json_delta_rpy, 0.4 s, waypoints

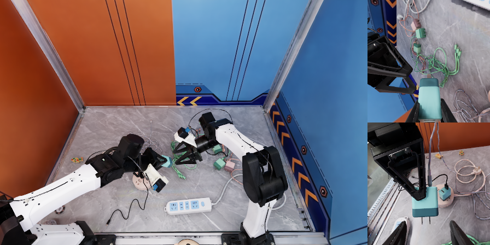R 279 -35 193, -26 88 -39, 96 19 -20, 56. L 252 23 196, 39 -65 -65, -31 57 -76, 25. Camera -124 -61 875, 65 0 -76, 0 -100 0

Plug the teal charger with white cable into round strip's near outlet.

{"right": {"position": {"x": 36.8, "y": -76.2, "z": -17.7}, "rotation": {"roll": -12.9, "pitch": 1.1, "yaw": -24.0}}, "left": {"position": {"x": -21.4, "y": 51.3, "z": -35.3}, "rotation": {"roll": 19.0, "pitch": 5.1, "yaw": 10.8}, "grip": 0.15}}
